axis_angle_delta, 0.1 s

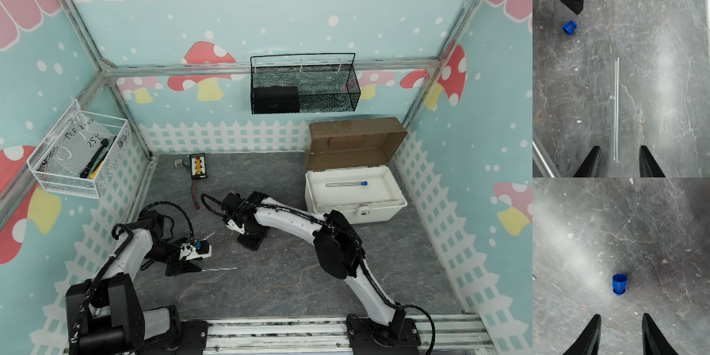R 266 71 52, 2 2 -100, 85 -53 0, 32. L 184 246 85, 2 -57 -82, -100 -6 2, 34. Camera -108 29 884, 62 0 -78, -1 -100 -1

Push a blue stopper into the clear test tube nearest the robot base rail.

right position: 0.3 0.6 -0.4; rotation: -0.24 0.17 -0.96 1.4; gripper: 3.3
left position: 0.2 -0.7 -0.7; rotation: -0.11 -0.36 0.93 0.3; gripper: 3.3
